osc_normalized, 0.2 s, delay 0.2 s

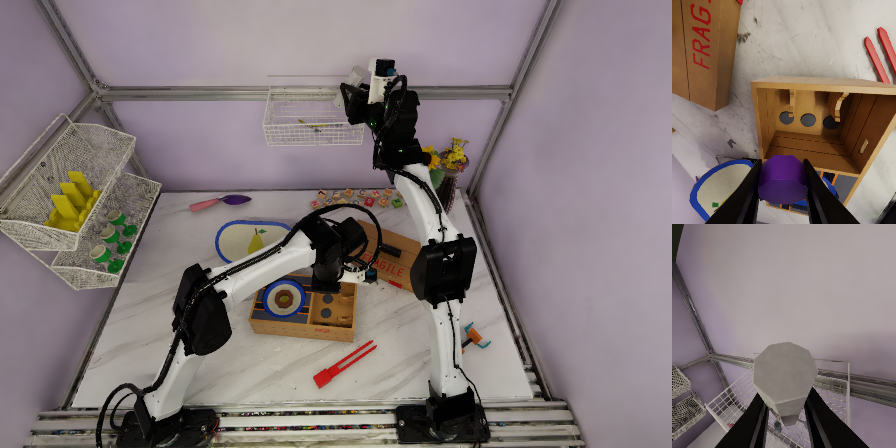R 629 -112 468, 83 52 19, 55 -81 -20, 33. L 297 -54 127, 17 -3 -99, -98 11 -17, 37. Camera -125 -61 881, 63 -2 -77, -2 -100 0

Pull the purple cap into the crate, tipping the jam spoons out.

[-0.001, 0.000, -0.004, 0.000, 0.000, 0.000, 0.57, 0.000, 0.000, 0.000, 0.000, 0.000, 0.000, 0.51]
